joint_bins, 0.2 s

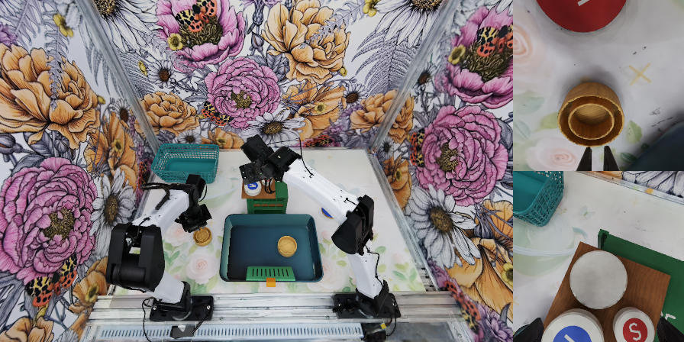R joints 46 123 128 -60 16 21, 401 50 243, 58 20 -79, 34 -94 1, 87. L joints -6 89 58 -58 0 -36, 260 271 81, 2 -1 -100, 50 -87 2, 10. Camera -133 47 886, 64 1 -77, -1 -100 -2

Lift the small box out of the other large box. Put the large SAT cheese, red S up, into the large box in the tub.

128 128 127 130 129 128 239 128 127 128 128 128 128 27
